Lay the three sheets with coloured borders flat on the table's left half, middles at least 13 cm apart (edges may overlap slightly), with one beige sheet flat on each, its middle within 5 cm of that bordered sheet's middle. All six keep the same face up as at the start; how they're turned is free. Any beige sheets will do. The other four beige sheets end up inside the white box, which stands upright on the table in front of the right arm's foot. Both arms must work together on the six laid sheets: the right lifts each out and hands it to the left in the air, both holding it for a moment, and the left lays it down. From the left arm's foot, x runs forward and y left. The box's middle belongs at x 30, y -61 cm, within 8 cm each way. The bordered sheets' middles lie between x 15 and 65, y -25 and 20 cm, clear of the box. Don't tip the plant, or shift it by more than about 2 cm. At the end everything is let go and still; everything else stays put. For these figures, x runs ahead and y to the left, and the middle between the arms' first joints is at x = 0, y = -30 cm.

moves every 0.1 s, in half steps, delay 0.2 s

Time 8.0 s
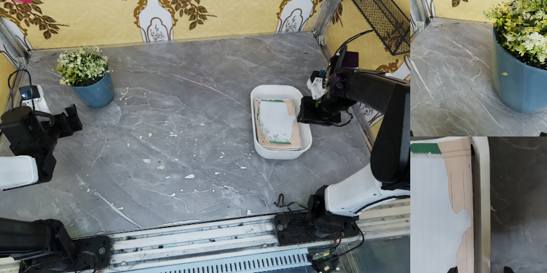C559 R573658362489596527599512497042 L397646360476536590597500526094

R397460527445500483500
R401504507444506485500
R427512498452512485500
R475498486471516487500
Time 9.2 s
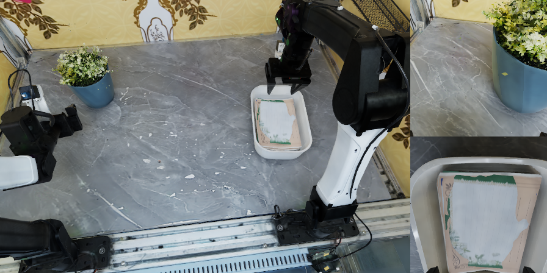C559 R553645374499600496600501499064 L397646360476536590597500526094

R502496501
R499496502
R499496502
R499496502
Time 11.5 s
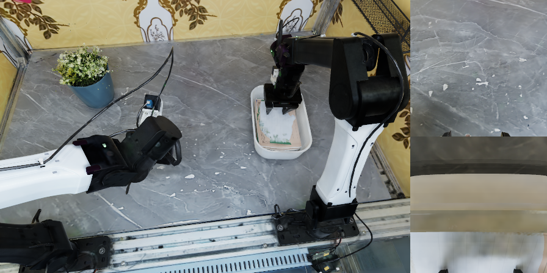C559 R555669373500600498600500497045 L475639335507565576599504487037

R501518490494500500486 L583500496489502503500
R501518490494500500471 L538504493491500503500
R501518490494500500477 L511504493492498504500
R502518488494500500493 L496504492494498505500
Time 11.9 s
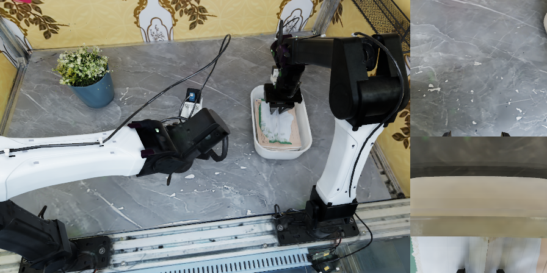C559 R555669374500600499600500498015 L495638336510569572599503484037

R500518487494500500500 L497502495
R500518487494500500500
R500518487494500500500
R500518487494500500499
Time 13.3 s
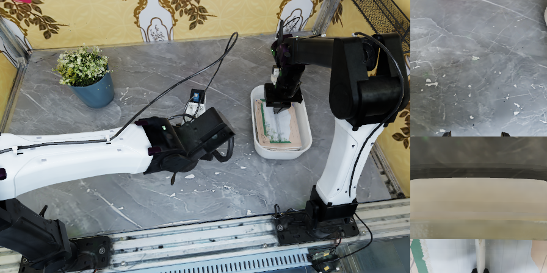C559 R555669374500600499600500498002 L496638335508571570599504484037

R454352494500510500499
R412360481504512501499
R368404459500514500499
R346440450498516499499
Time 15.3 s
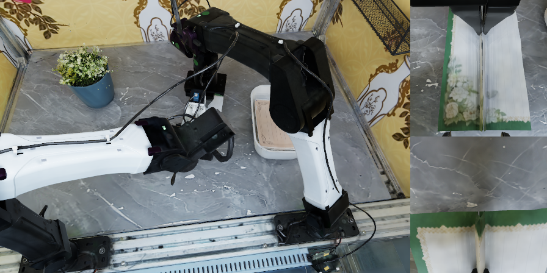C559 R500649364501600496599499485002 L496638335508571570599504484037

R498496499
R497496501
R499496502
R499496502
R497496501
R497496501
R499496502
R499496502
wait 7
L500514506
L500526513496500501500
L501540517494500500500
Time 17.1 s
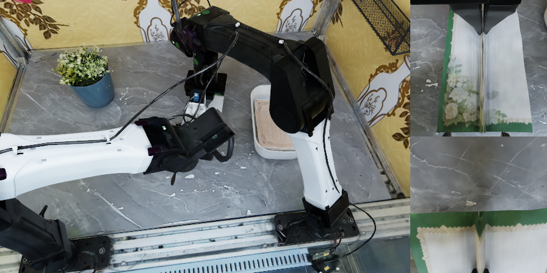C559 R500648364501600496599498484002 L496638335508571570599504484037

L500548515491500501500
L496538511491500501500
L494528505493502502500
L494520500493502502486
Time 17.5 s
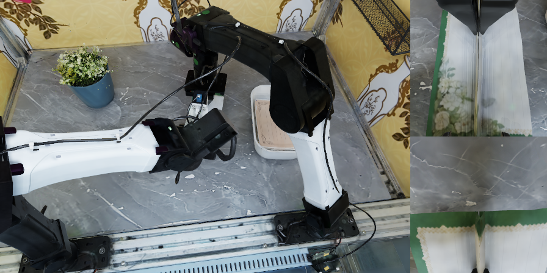C559 R500648364501600496599498484002 L497642337508571570599503485037

L494516500494502500486
L492518500493502502481
L492518500493502502488
L492516500495502503483
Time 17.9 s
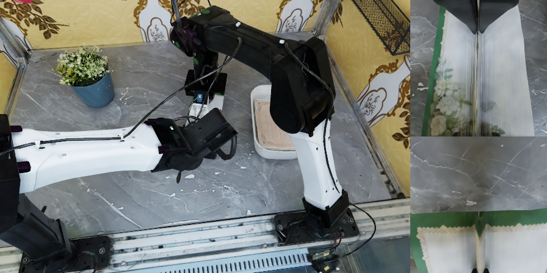C559 R500648364501600496599499484002 L497643338508571570599503485021

L494514498495502503489
L495510496
L495510496
L495510496
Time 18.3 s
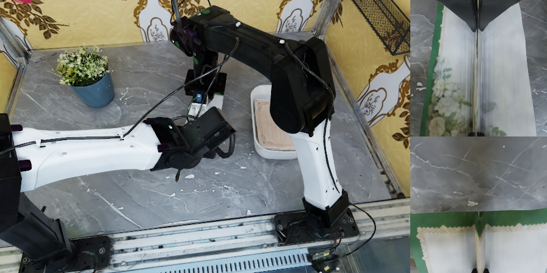C559 R499648365500600496599499484002 L497643338509572569599503485002

L495508496
L495508496
L495508494
L495508496
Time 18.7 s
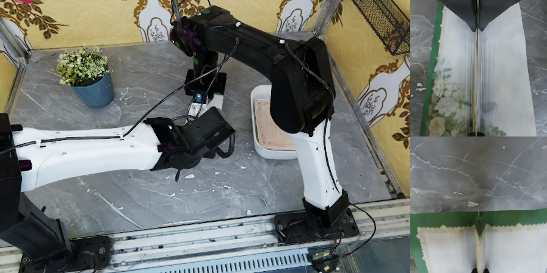C559 R499648365500600497599499484002 L497644338509572569599503485002

L495508496
L495508496
L495508496
L495508496
L495506496
L497506497
L497506497
L497506497
L497504497
L497504497
L497504497
L497504497
R501500498500502500540 L497504497
R501500498500502500540 L497504497
R500500500500500500540 L501496503
R496500505504500501524 L518466516512498489499
R496484505504500501515 L523472520515498486499
R496468505 L523488520515498486499
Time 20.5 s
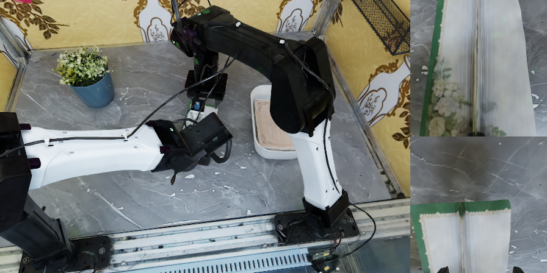C559 R500648364501600495599498484054 L493650335504578562598509483002

R524472510 L491492514514496488499
R556484515502496501500 L456498505513494491499
R609500519500492500500 L404494498513490493499
R648510529500488500500 L377474498516488490499
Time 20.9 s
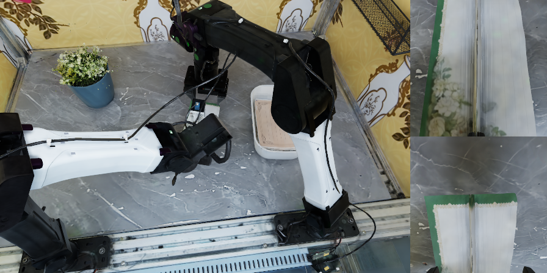C559 R501644364500600497599499484063 L493652335506577563598506483002

R665514536502484501500 L360466499516488488499
R661512541504478501500 L359472496516490490499
R652514543506472502500 L358482494513492491499
R651518540504470501500 L359490488513494493499
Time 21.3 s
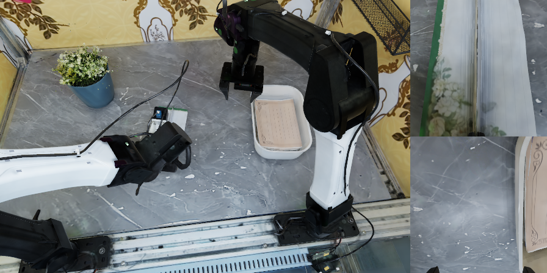C559 R526643367501600494599498483063 L469653332500576565599507492002

R623518534504472501500 L359492488510496495499
R596516528504474501500 L361492489509498497499
R551514518503478499500 L360496486509500499499
R518512510503480499500 L360504480506504502499
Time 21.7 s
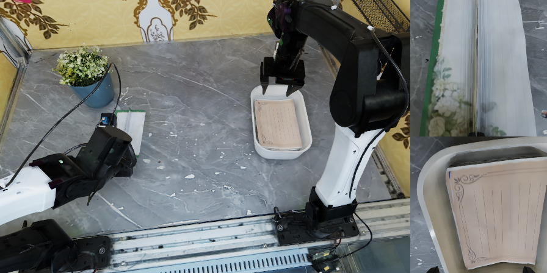C559 R551644372500600495599500488063 L441653329496574567600503503002

R502512507503486499500 L365510475503510503499
R500512506502490501500 L371510477501516504499
R501512504500494500500 L380510482503524503499
R501510504 L385504487507528504499
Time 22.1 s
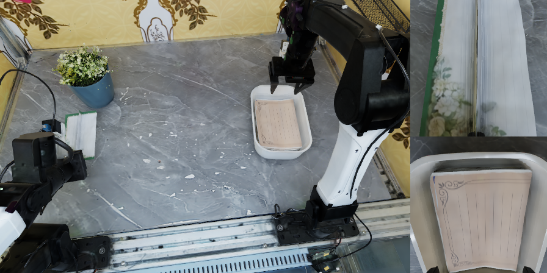C559 R555644373500600495600500495063 L412654326485572568598501520002

R501510504 L396510499513532506499
R501508503 L394506518522534511499
R499508502 L418500535528534519499
R500506500 L439502542528530525499
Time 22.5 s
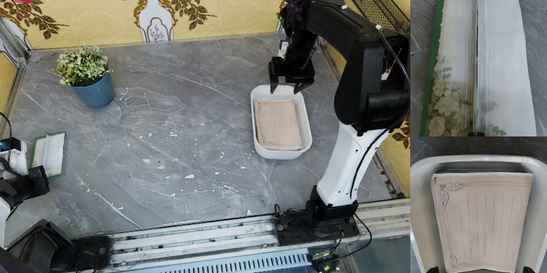C559 R555645374499600496600500498063 L390663317488579560596495526003

R500506500 L469506532520522523499
R500506500 L482508526517516520499
R500506500 L488510519514510515499
R500506500 L491514514511506512499
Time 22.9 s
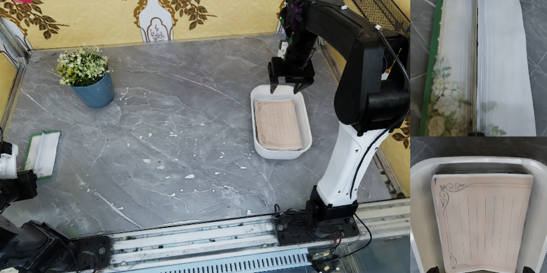C559 R555645374499600496600500498063 L382668319493575566599496516002

R500506500 L493508508508504509499
R500506500 L496502505504504508499
R500504500
hold
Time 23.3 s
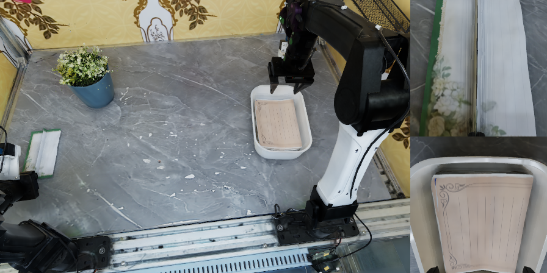C559 R555645374499600496600500498063 L381670321492572569599499513002

hold
hold
hold
hold
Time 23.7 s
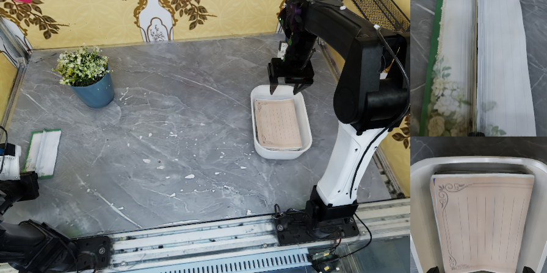C559 R555646374500600495600500498063 L381670321492572569599499513002

L497498503
L497498503
L497498503
L497498503
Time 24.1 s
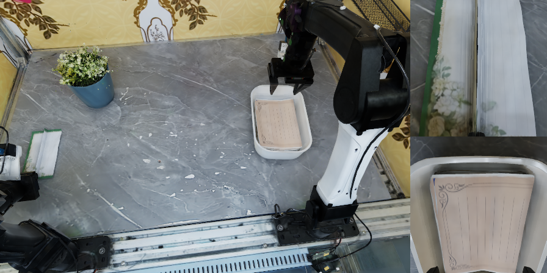C559 R555646374500600495600500498063 L381670321491572569599500512002

hold
hold
hold
hold
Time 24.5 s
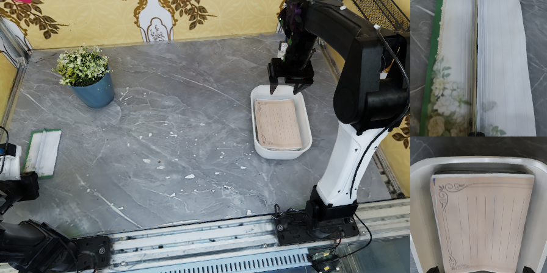C559 R555646374500600495600500498063 L381670321491571569599501512002

R499524502 L500498500500500500535
R499548502 L500498500501500498535
R500592500 L501466496501502498522
R501624498 L502436492
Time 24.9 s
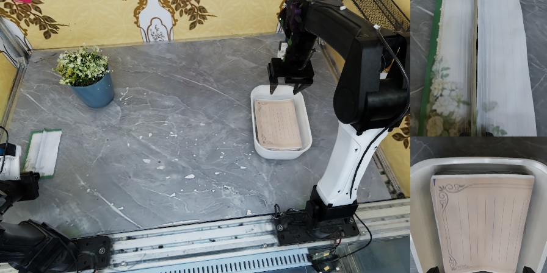C559 R555646374500600496600500498063 L381670321491571570599501512025

R498616506 L530392492502508501500
R496594513508500500500 L561368494501512498500
R497566516512500502500 L626404497497514491500
R498556508510500501500 L675450502491514482500
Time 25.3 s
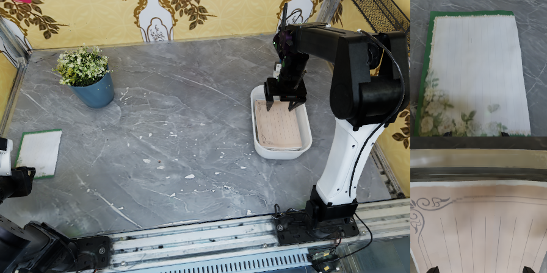C559 R555664371500600491600500498063 L380658321488569572599506511036

R497538503506500500500 L695492498484506476500
R497524501 L679510490482492478500
R498522499504500501492 L654512491481480481500
R499522497502500501492 L632504499485470489500
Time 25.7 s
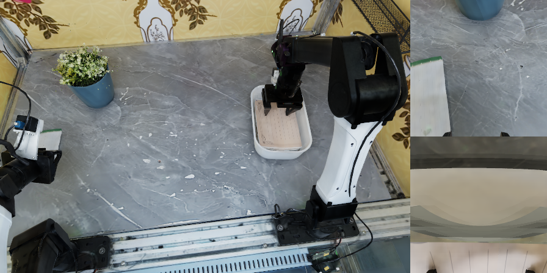C559 R555670372500600495600500498063 L410644326503565576599509488036

R499522496500500500485 L615488513493462496500
R498522493500500500490 L611466532503458499500
R499522491500500500484 L618446551514460496500
R497522491497500501488 L630436559521466492500
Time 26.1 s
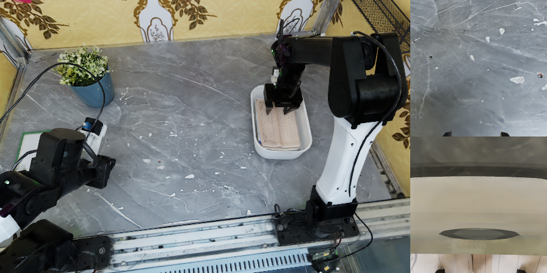C559 R555670374500600497600500498049 L441648322513576564597504475036

R497522489497500501480 L644436557523472488500
R498522487496500501486 L654438552521480486500
R496524484496500501471 L659446547519486487500
R498524485496500501477 L656456544516490490500
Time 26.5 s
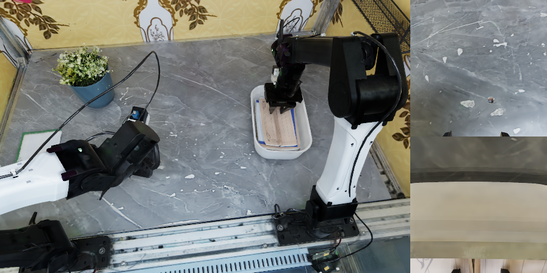C559 R555670374500600498600500498026 L465645327507576564598507481036

R499524483494500500493 L625466536513490493500
R499524483494500500500 L594472529510490495500
R499498483494502500500 L543478517509490497500
R499470483494502500500 L511482512508490500500
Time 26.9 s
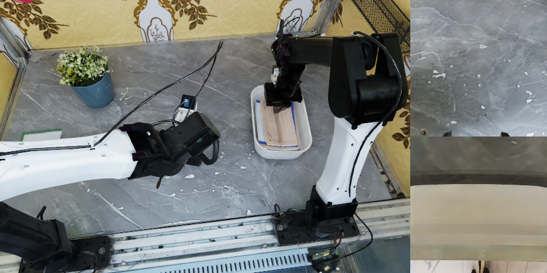C559 R555670375500600499600500498002 L492641333511573567598504480036

R497418482494506500498 L493486508506490502500
R495368488497508501498 L491486508506492502500
R457356485500510500498 L493486508506492502500
R417364470500510500498 L493486508506492502500
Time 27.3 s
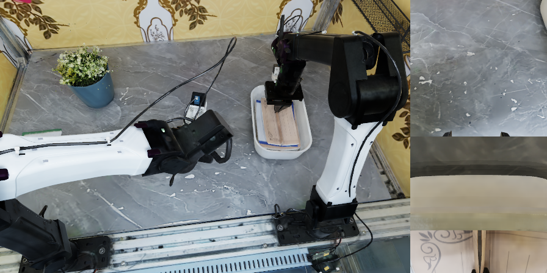C559 R555665374500600496600500497002 L496640334511573568598502481036

R373418450496510501498 L494488506506494502500
R354462443492514500498 L496492505503496503500
R351488446492518500498 L496498501
R350496458494522500498
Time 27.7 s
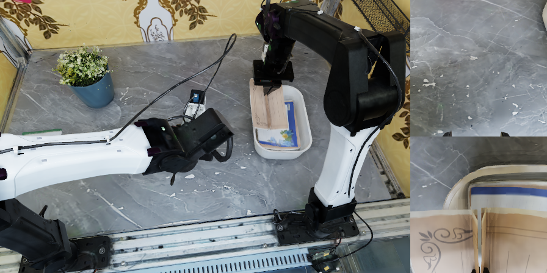C559 R540648374500600499600500496002 L496639335509571570599503484036

R353506467496524499498
R357508468496524499498
R387506472496522499498
R417502478496520499498
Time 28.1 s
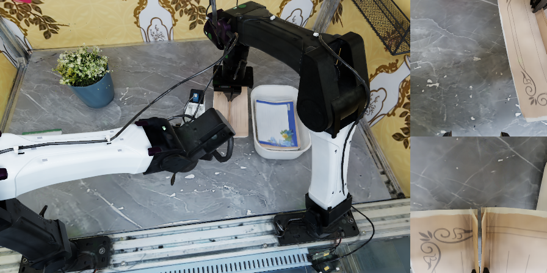C559 R513647368500600498600500493002 L495639335508571570599504485036

R461500484494516498498
R490498491494514498498
R505500491494508498498
R505500491496506499498
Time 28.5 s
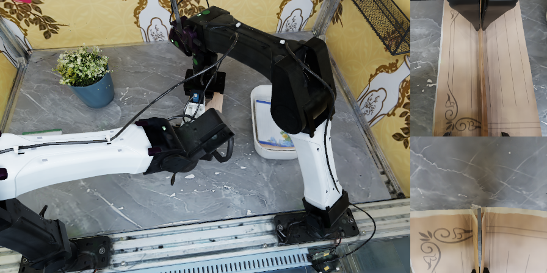C559 R499648365500600499599500487002 L495639335508571570599504485036

R504500493
R504500493
R504500493
R504500495
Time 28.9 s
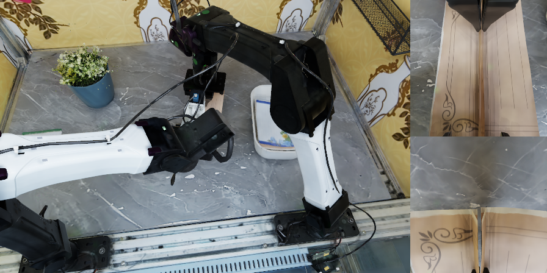C559 R499648365500600498599500485002 L495639335508571570599504485036

R503500497
R503500497
hold
hold
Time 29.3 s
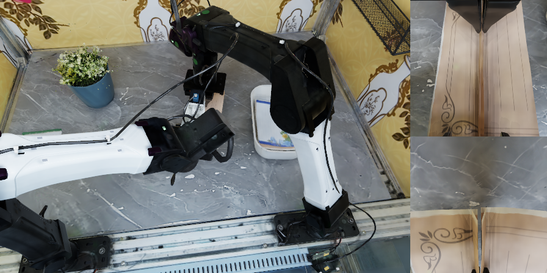C559 R499648364500600497599499484002 L495639335508571570599504485036

hold
hold
hold
L502514507
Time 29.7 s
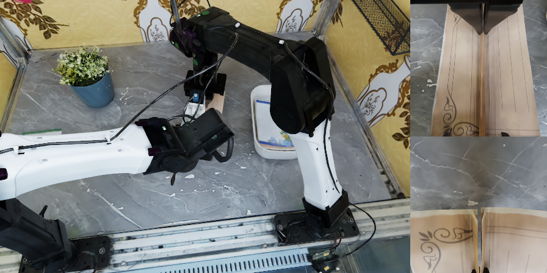C559 R499648364500600496599499484002 L495639335508571570599504485036

L502526513496500501500
L503536518
L502540520493502502500
L497528518
L496518513
L496510507498502499486
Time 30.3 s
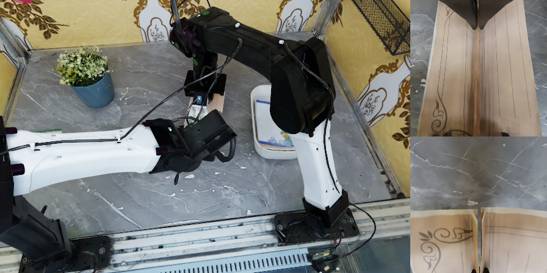C559 R499648364501600496599499484002 L496643336508572569599505484036

L494510506498502499486
L494510506497500501482
L492510506497500501489
L492508504499500502483
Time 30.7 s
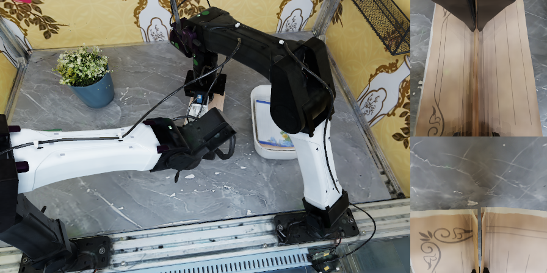C559 R499648364501600496599499484002 L497643337509573568599504483020

L495508503499500502488
L496506501
L496506501
L494506500
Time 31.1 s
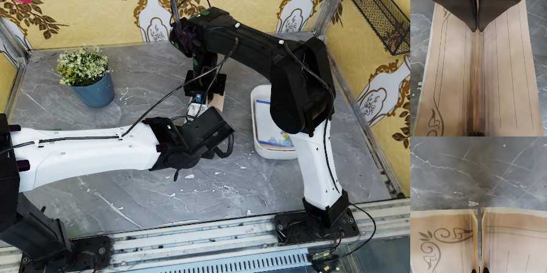C559 R499648364500600496599499483002 L497644338509573568599503483002

L494506500
L494506500
L494506498
R501496498500498500540 L494504498
R501496498500498500540 L496504499
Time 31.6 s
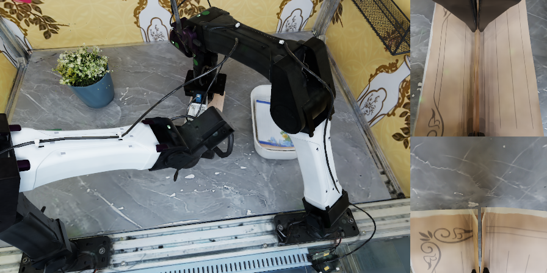C559 R499648364500600497599499483002 L497644338509573568599503483002

R500496500500498500540
R497500501500500500523 L504494501
R497486503500500500515 L506504502
R497472503500500500505 L506520502
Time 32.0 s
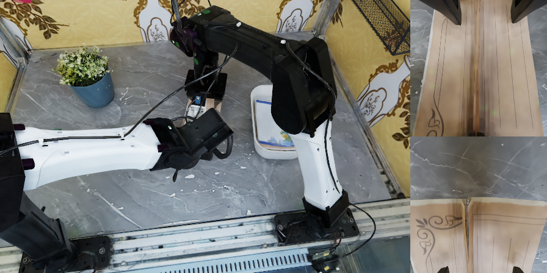C559 R500648364501600496599499484054 L495646338507574567598506484002

R524474510 L478520497
R555490513500496500500 L452514493504496495499
R609504519499494497500 L407500490504492493499
R642508527500490500500 L382476489509490486499
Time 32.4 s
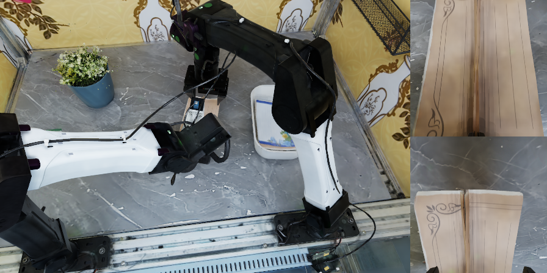C559 R501644364500600497599499485064 L492651337504575566598509484002

R656506538503484503500 L366466488512490483499
R656506544507480504500 L364472487511490485499
R650508544507476504500 L364482485510492488499
R646512543506472502500 L365490483507494490499
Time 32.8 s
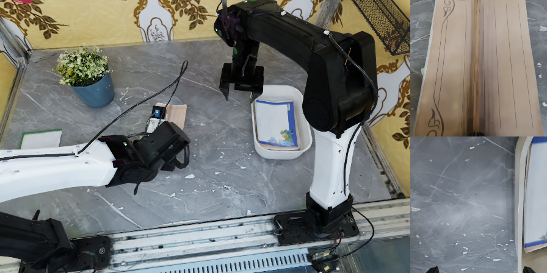C559 R527644367502600493599497484064 L468653333499575566599509492002

R617512536506474502500 L361492482507496492499
R590512528504476501500 L362494480507500492499
R547508519504480501500 L363498477506502495499
R515506513504484501500 L366504473503506499499
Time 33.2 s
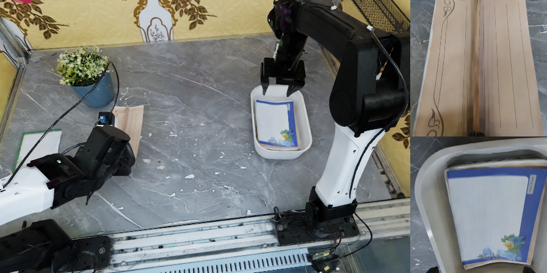C559 R551645372500600494599500490064 L440653330494573568600505504002

R499506510504488499500 L370508473500512500499
R495506509503494499500 L378506475500518500499
R496506507 L386508477501526498499
R496506507 L393502488507532498499
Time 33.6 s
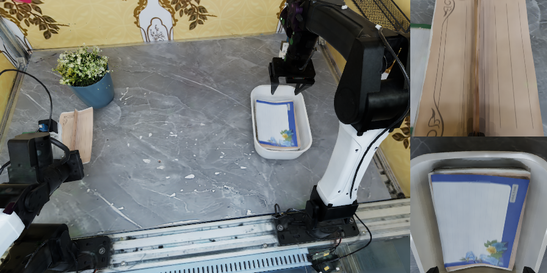C559 R555645373500600495600500497064 L409653325483572567598503521002

R496506507 L405508502515536500499
R496506505 L403500522525536508499
R499506502 L427494540532534518499
R500506500 L450500541529528521499
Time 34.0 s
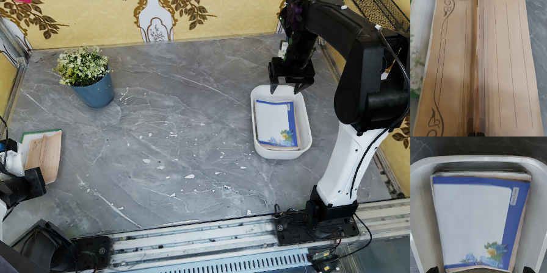C559 R555645374500600496600500497064 L388663316487580559596496526003

R501506498 L477502533521522519499
R501504498 L488504526519516514499
R500504500 L494506519514510510499
L497510516512506508499
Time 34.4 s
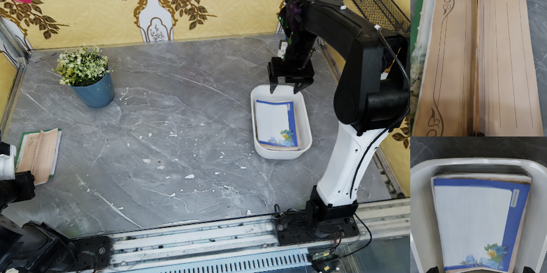C559 R555645374500600496600500498064 L381667318491575565599498516003

L498504512509506505499
L501500511508504502499
L504498508504504499499
L505496506
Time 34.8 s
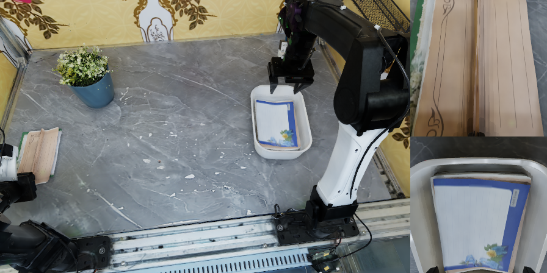C559 R555645374500600496600500498064 L380669320490572568599501514003

L506496506
L507496504
L507496504
L505496506
